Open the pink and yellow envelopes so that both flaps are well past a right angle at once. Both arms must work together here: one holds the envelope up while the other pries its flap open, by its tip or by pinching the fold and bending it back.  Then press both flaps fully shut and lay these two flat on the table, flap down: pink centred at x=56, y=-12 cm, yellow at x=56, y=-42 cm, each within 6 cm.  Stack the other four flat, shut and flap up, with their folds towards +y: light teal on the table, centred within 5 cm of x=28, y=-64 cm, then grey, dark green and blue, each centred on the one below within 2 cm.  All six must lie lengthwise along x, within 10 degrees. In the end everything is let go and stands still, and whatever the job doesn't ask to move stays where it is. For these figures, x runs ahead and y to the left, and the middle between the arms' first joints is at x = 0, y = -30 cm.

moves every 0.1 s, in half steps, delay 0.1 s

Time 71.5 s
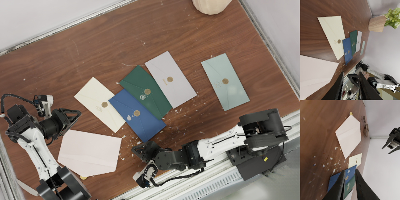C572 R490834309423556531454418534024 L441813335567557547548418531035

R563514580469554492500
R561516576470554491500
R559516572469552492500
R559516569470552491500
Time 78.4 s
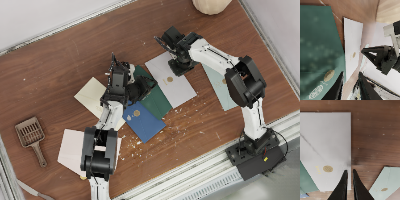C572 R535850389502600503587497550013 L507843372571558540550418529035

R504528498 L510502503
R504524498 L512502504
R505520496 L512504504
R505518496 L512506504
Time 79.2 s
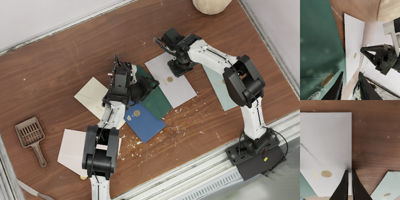C572 R535853389502600503587497550002 L509845373571558540550418528035

R506512495500498497495 L508502503
R506510495 L506502502
R505510493 L506500502
R505510496 L506498502
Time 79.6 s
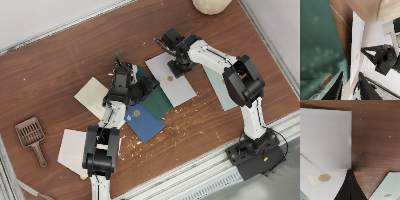C572 R535853389501600504587497550000 L509846373571558540550418529035

R506510495 L506498502
R506508495 L506498502
R505508493
R505510493
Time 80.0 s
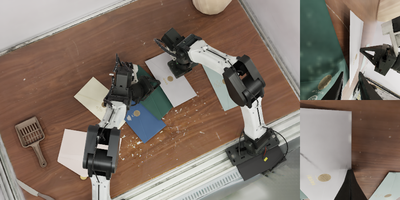C572 R535853389501600504587497550000 L510845373571557541550418527035

R505510493
R503508495
R505510493
R505510493
R506508495
R503508495
R505508493
R505508496 L512506504
R505510493 L523508512
R505508493 L538508520
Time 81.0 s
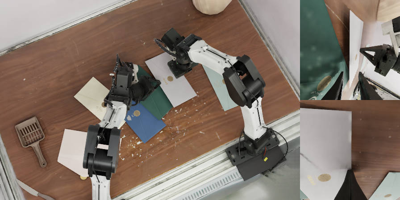C572 R535853389501600504587497550000 L511847373571558540551418528035

R505508496 L546500528
R505508493 L537492527503498500494
R505508493 L525490523504496498494
R505510493 L510482517501494498484
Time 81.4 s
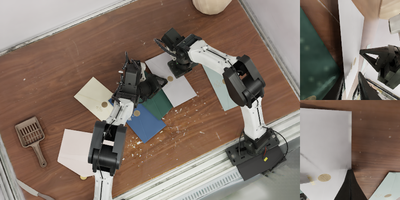C572 R535853389501600504587497550000 L518848376571558540551419528030

R505510493 L502474514501496498488
R505502493 L503466512504498498482
R505492493 L508458513506500499488
R512480497497500498514 L510454514507500497488
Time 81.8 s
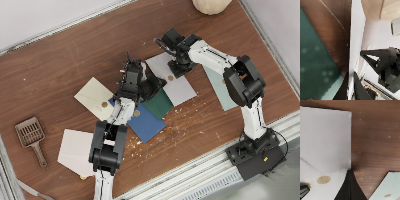C572 R535853389502600504587496550000 L518847376571558539550419530008

R520466497497500498508 L511456513506500499492
R537450497497500498509 L504462505503496502495
R547432497 L495478494495494507500
R557420499500498503512 L490470490495496507500
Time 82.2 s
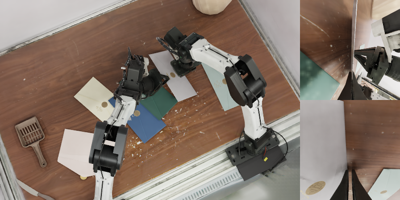C572 R540852389506600501587495549010 L520842378574554540548416526002

R557416499504498505509 L488460489495496507500
R549426493504496505505 L488456489497496505499
R537440490504494505500 L490452490
R530452489502494504500 L491450491
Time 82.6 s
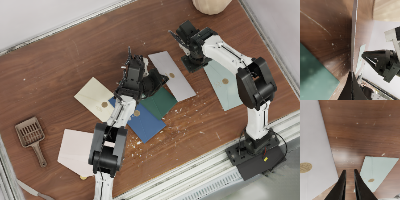C572 R549844389505600502587495549019 L520841378571557540550418529002

R522456494502496504500 L495450494
R518458496504498505500 L495446497
R515458496504498505500 L496446499
R513458495505498506500 L497442500
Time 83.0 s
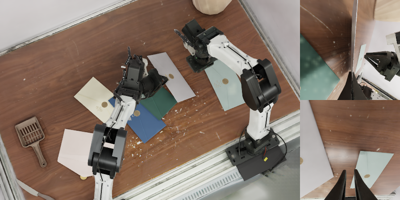C572 R553842388505600501587495549019 L519840377571559539550419530002

R512456497505498506500 L497440500506500499499
R512458497505498506500 L497438500508500499499
R510460497507498505500 L497438500508500499499
R505464496505498503500 L498440503508500499499
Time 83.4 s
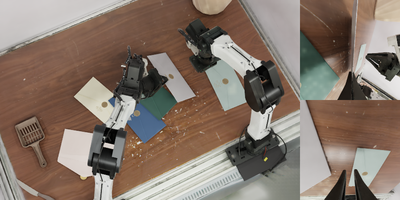C572 R555841388505600501587495550019 L519839376571559539551420531002

R501466498505498503500 L498444503508500499499
R500468500505498503500 L498446503508500499499
R499468502507500505500 L498448503508500499499
R499468502507500505500 L498448503508500499499
